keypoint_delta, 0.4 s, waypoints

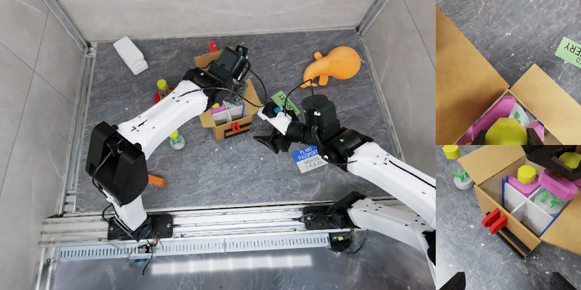R 124 654 286, -71 59 38, 45 -4 89, 74. L 36 639 414, 26 82 52, 90 0 -44, 31. Camera 804, -1 94 34, 100 2 0

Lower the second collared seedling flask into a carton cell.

R500500500498500496502500504 L501532503472500513528500486
